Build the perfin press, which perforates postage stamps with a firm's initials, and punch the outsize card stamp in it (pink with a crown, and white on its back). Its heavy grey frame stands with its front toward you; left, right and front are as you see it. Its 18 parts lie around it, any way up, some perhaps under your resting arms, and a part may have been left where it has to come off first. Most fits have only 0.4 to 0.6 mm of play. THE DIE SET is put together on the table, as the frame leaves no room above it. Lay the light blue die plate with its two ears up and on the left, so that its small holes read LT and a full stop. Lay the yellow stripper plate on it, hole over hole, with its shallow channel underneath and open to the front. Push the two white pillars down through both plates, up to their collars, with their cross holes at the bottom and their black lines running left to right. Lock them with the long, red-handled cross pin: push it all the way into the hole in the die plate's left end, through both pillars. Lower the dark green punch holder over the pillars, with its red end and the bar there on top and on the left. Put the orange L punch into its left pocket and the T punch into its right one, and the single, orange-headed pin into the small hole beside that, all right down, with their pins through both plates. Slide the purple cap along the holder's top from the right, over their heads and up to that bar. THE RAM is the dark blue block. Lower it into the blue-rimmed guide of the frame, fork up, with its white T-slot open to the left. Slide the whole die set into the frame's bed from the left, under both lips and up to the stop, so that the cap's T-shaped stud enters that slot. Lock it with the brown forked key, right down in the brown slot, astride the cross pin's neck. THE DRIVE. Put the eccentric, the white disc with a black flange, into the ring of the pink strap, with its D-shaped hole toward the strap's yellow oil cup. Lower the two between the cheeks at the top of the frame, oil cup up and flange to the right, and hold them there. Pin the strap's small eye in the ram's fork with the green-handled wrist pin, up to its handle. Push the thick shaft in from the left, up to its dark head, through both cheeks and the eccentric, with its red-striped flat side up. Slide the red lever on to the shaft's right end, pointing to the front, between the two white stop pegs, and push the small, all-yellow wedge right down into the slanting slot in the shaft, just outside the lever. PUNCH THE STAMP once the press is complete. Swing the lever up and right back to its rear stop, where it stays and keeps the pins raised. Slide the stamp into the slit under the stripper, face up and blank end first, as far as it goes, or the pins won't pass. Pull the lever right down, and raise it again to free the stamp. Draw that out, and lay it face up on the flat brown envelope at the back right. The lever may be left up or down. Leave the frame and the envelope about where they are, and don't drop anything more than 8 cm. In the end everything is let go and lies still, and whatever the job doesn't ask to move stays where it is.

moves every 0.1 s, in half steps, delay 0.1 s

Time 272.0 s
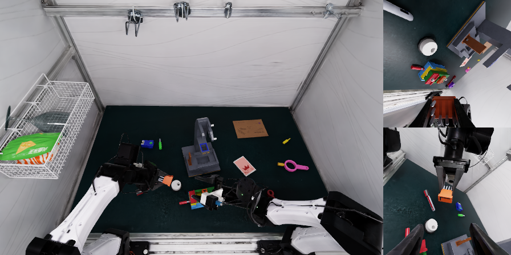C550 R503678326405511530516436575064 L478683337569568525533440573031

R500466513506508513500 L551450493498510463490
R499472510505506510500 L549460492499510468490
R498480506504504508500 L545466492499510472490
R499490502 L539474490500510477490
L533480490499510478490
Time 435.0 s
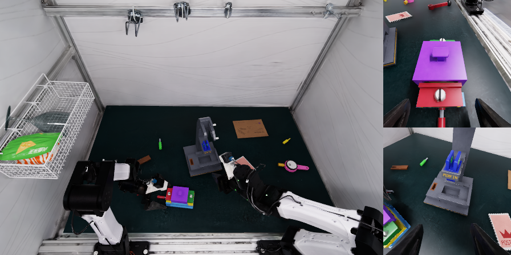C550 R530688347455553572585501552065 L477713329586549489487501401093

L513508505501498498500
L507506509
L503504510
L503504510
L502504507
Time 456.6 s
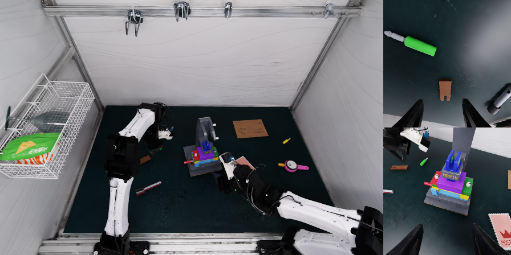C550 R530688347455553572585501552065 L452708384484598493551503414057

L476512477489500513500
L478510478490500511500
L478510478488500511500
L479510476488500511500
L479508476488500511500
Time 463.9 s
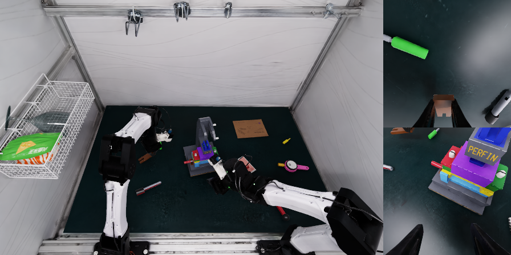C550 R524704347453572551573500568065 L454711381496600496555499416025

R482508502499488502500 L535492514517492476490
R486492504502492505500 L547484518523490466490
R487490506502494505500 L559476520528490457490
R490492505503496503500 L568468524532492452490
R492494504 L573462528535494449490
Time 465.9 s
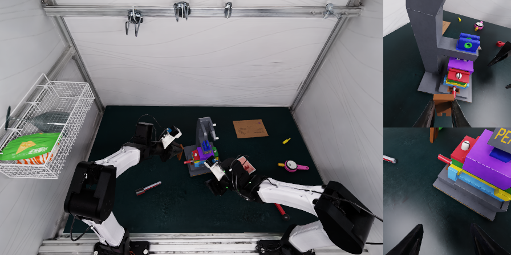C550 R522705347450572548570501572065 L492688373583545532538495408025

L543464487523520472490
L538472494519518477490
L536488494514516479490
L532504492508514484490
L528514493505514487490
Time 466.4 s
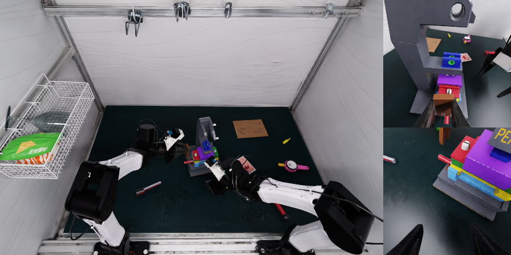C550 R522705347450572548570501572065 L497685371590532528530499405025

L525512494505512487490
L523512493507512487490
L524512491507512487490
L520510492503510491490
L515506493503508492490
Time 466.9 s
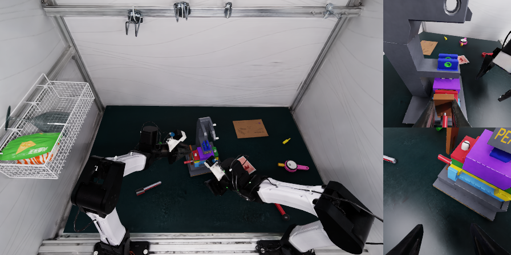C550 R522705347450572548570501572065 L501687371593528525526499404025

L511504493505506493490
L508504494504506495490
L509506493504506495490
L506506494501504496490
L504504495
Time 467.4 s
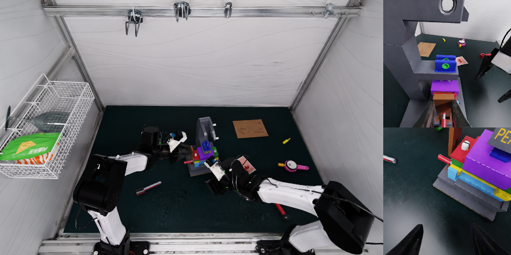C550 R522705347450572548570501572065 L502687370594526523524499403025

hold
hold
hold
hold
hold
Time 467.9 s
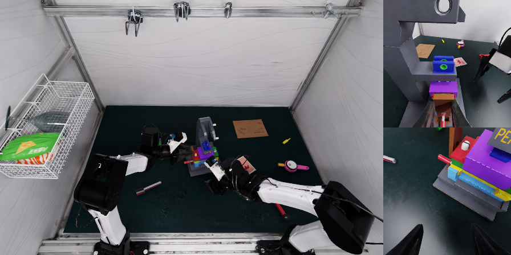C550 R522705347450572548570501572065 L502687370594525523524500403025

hold
L497508501
L497514503
L495518502502500501490
L492518504
L492514506
L494506504506500500490
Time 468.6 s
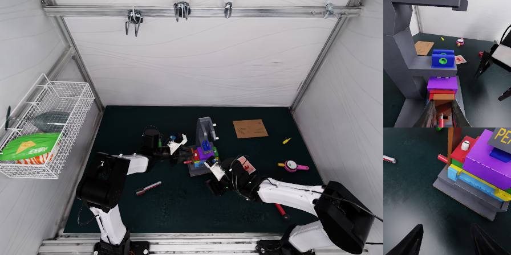C550 R522705347450572548570501572065 L502690370594526522523498403025

L496500505506500500490
L494496504506500500490
L496496505506500500490
L496496505506500500490
L494496504506500500490
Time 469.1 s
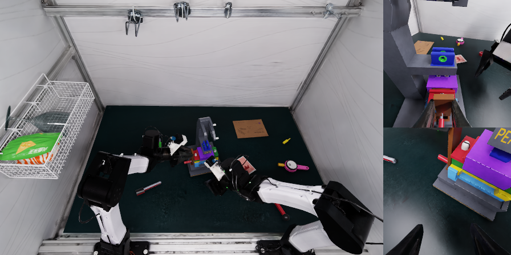C550 R522705347450572548570501572065 L502691370594526522523499403025

L494498504
L497498503
L499500502
L500500500
hold
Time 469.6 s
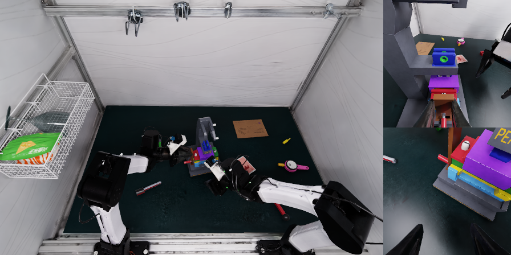C550 R522705347450572548570501572065 L501691370594525523523501403025

L499504502
L499508502
L499506502
hold
hold
hold
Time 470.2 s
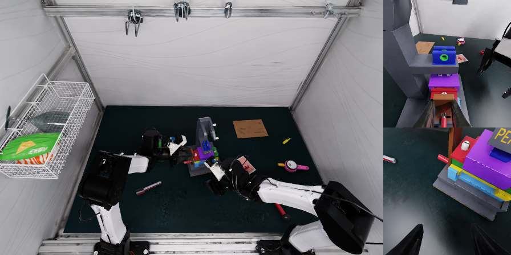C550 R522705347450572548570501572065 L501692371594525523523501403025

L498502499500500500508
hold
L498504499
L501506498
L501508498
L501508498
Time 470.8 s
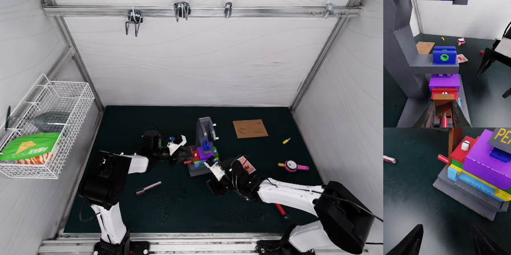C550 R522705347450572548570501572065 L501692371594525523523502403025

L501508498
L500510500
L501512498
L501512498
L501508498
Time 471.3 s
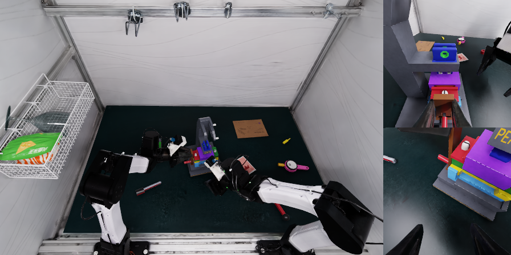C550 R522705347450572548570501572065 L501694371594525522523501403025

L500504500
hold
hold
L500510500
L500516500
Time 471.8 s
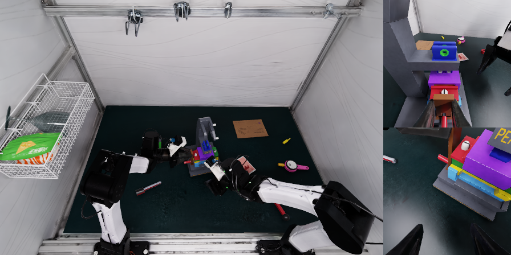C550 R522705347450572548570501572065 L501694371594525523523501403025

L500520500
L500520500
L500520500
L498522499
L498518499
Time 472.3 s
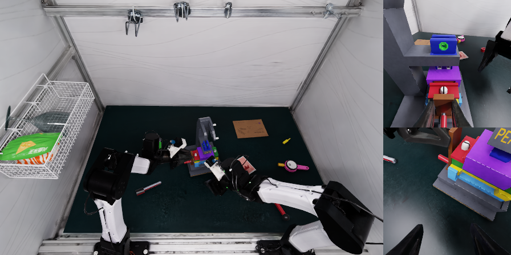C550 R522705347450572548570501572065 L501698371594525522522501402025

L497512501
L499508502
L499508502
L499506502
L497506501
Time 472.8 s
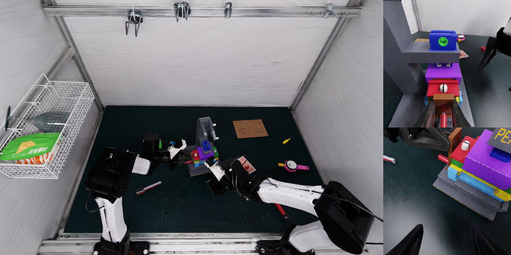C550 R522705347450572548570501572065 L501699371594525522522502402025

L497504501
L497504501
L499504502
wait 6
R524498481491502495500 L498502499499498502514
R548496460483504488500 L500502500499498502514
R545492463484504490500 L501500498500500500509
R551490456482506490500 L472494488496502499500
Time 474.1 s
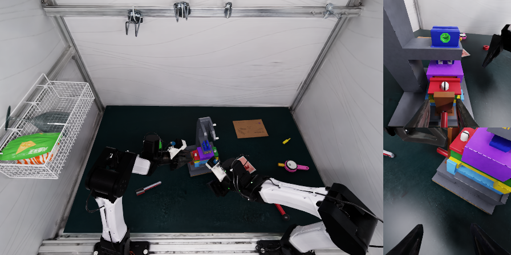C550 R526704344453575546570501571065 L501700371594526524524501403038

R558500448477506486500 L446488479494502500500
R553504451479506486500 L443486476494502500500
R550486443481498487500 L447460464496498499500
R548472436483490488500 L453446454498492499500
R551458427483484488500 L448442444496486501500
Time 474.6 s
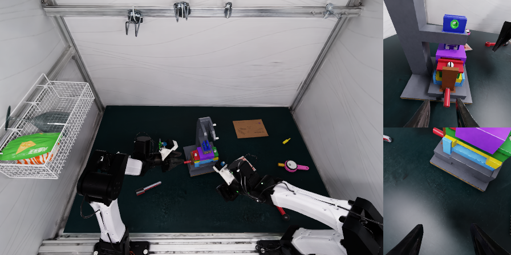C550 R535702336460583539571502570065 L490700367591530528530495405039

R534460444488486492500 L460452463498488499500
R524464449491480490495 L467468474493486502500
R517472451491476490495 L473484476486484504500
R514466448491470490500 L466486469482480504500
R511456449494468494500 L463480472482478504500
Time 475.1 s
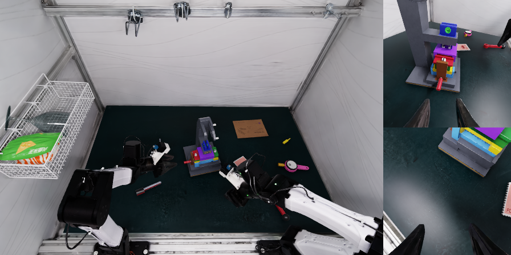C550 R539696329461586532566502575061 L483695361588533535539493408039

R507448443496458494500 L457482470477470507500
R505444436494450492500 L454490469470464508500
R500442432496444492495 L452496466463462510500
R496444433496440494495 L454500469458460511500
R491452435495438496495 L457504470456460512500
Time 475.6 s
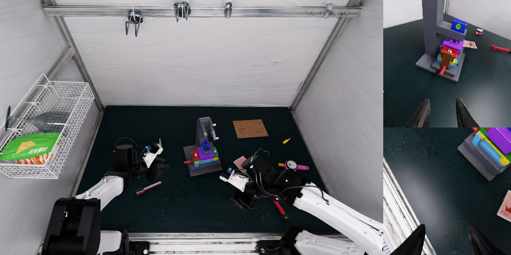C550 R539684321457588520543500590057 L474691356576545547559483421039

R487456440497436497500 L459502471456460512500
R476460447496436499500 L461494473459460515500
R470464452497436501500 L459486477461460516500
R464468458498436506495 L459480473462460517500
R458468462499436508495 L460478469462460518500
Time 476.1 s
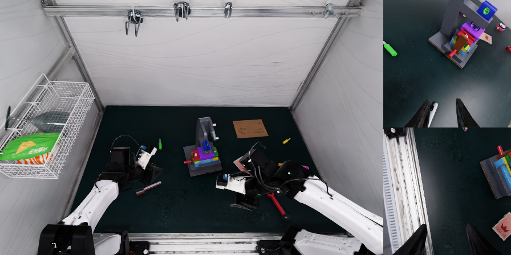C550 R534676315454588506510499600052 L466692351558565549578473443039

R450474468500436511495 L460476463461462520500
R443476474502436513500 L459474458463462521500
R433482481503438516500 L455470453464460524500
R424484488504438520500 L453468447465460526500
R415492496505442523500 L453462452472462526500
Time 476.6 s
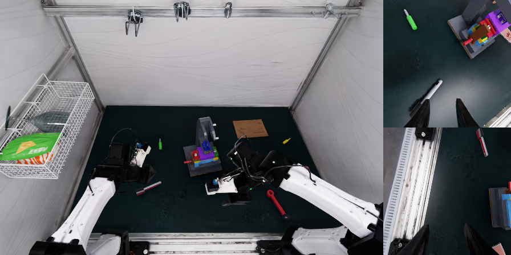C550 R523674315451586490475497597048 L458689344537582543592475468039

R408496504505446527500 L454458454476466526500
R423494501506456525500 L464464462483472519500
R421498506505462527495 L467464467488476517500
R420500510505466527495 L469464468492478518500
R409508517505466527500 L470458470493478519500
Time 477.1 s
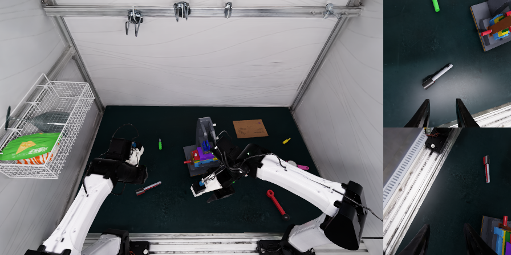C550 R511677318446582481455491589045 L453684339520591537598485484039

R429504509503472522500 L478462479497482514500
R433506509503476522500 L473470480497480514500
R432508512503478522500 L469478481498478516500
R419518518502478524500 L465478479498476518500
R435516511500482519500 L472476484501482515500
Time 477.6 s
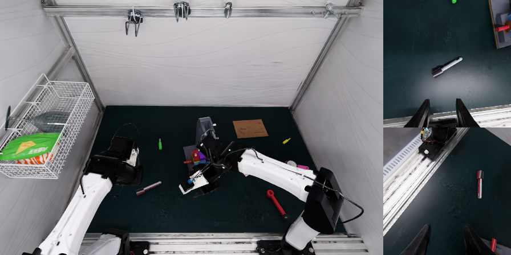C550 R497684325441577476445483582044 L447682335505594532600496496039

R438520512500486519500 L480476491503486510500
R437516516500488519500 L491478495505492504500
R426524525501488522500 L496478499506494502500
R442518516498488516500 L499478502508496501500
R445524517497492516500 L499476502509496499500
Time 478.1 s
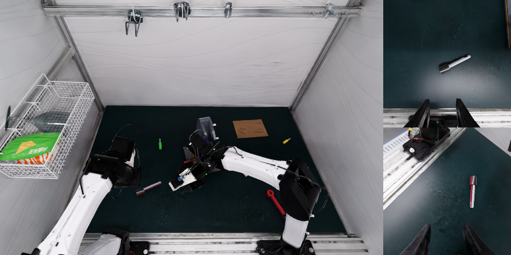C550 R487691330437574475443478579044 L445682333500595531600500500039

R443522523497496516500 L499480502507498498500
R436532533495498515500 L500488500
R452524523493498513500
R455526527492504512500
R455522531490508511500
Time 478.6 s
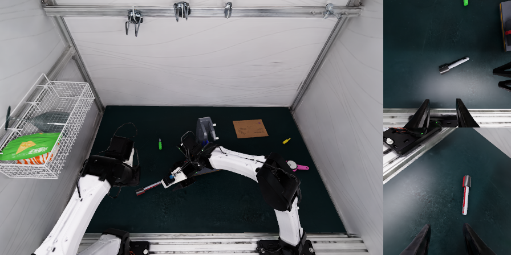C550 R478700336434571475443475579044 L445679334500594534600500501039

R450524540490510511500
R458524534488510509500
R465520526488508509500
R467514516488508509500
R466508512490506509500
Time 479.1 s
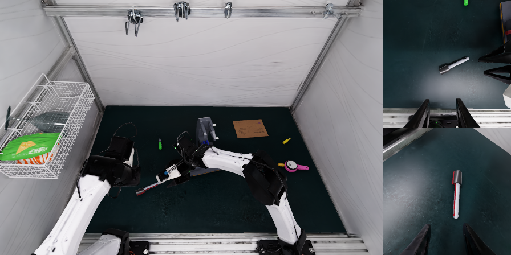C550 R471707344430568478450476583044 L445679334500594534600500501039

R471508509489504507500
R475506506490504505500
R476506502490502505500
R479506499492502506500
R481508500492502506500
